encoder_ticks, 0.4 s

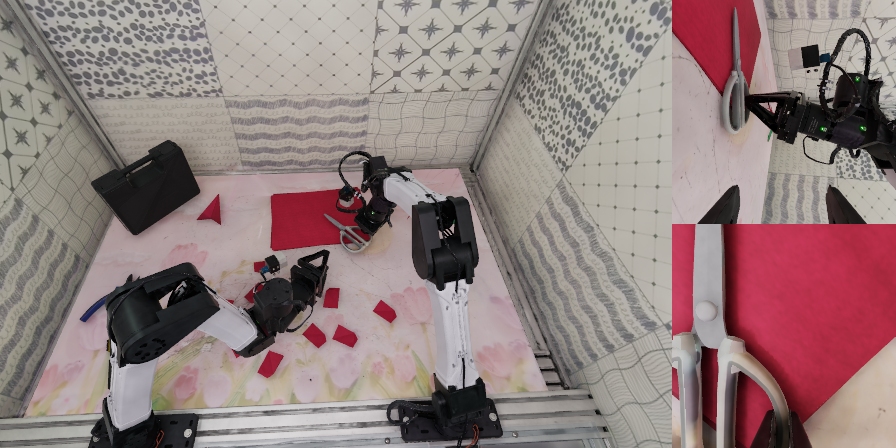R joints 12 132 107 -52 -8 -36, 481 -184 17, 17 19 -97, 74 -67 -1, 9. L joints -55 118 41 71 -21 -91, 327 -61 97, 82 -56 -11, 9 -6 99, 55. Camera -106 -68 794, 62 -3 -79, -5 -100 0
2182,3554,3264,1457,1953,1636,9,1418,3395,2518,2858,1809,1018,55

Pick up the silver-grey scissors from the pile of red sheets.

2193,3518,3319,1364,1959,1647,0,1418,3395,2518,2857,1809,1018,56
